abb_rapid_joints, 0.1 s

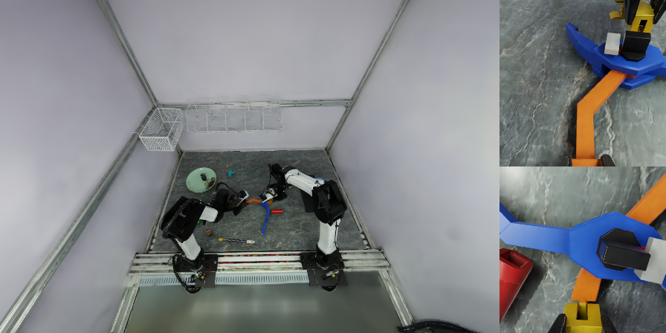R joints 27 114 83 -59 -15 -90, 309 -96 45, -11 24 -97, 90 44 1, 22. L joints -25 100 28 36 32 23, 298 65 32, 39 -78 -50, -90 -44 -2, 17. Camera -108 38 889, 62 0 -78, -2 -100 -1
T_ROB_R: MoveAbsJ [26.8,113.6,82.9,-59.4,-15.0,-89.7], vmax, fine, tool0;
T_ROB_R: g_MoveTo 22.0;
T_ROB_L: MoveAbsJ [-24.9,99.5,27.8,36.3,31.7,23.4], vmax, fine, tool0;
T_ROB_L: g_MoveTo 17.3;

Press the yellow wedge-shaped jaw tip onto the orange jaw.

T_ROB_R: MoveAbsJ [26.7,114.3,82.0,-57.8,-15.0,-89.8], vmax, fine, tool0;
T_ROB_R: g_MoveTo 0.3;
T_ROB_L: MoveAbsJ [-25.1,99.4,27.7,36.5,31.7,23.3], vmax, fine, tool0;
T_ROB_L: g_MoveTo 0.0;
